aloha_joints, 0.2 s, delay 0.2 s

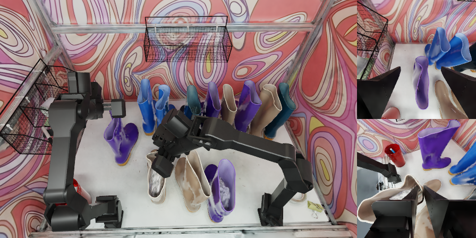R joints 70 94 97 -50 -4 3, 140 114 278, 16 66 -73, 94 -33 -9, 8. L joints 2 68 93 -70 0 0, 287 312 348, 71 1 -71, 2 -100 0, 86. Camera -208 43 874, 64 0 -77, -1 -100 -1
[0.027, 1.183, 1.617, -1.219, 0.004, 0.000, 1.00, 1.218, 1.638, 1.694, -0.880, -0.076, 0.052, 0.10]

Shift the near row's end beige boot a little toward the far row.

[0.027, 1.183, 1.617, -1.219, 0.004, 0.000, 1.00, 1.218, 1.633, 1.692, -0.874, -0.084, 0.047, 0.00]
